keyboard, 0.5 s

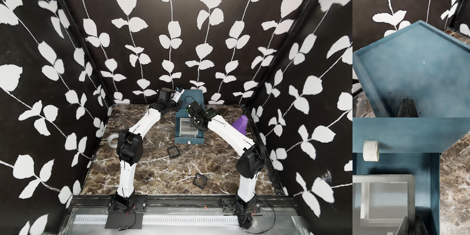R 134 716 507, 3 88 47, 100 -1 -4, 8. L 35 671 667, 59 46 66, 74 0 -67, 0. Camera 907, 1 78 62, 100 -1 0

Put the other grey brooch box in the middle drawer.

R> a2 f39 w6 x8 L> d1
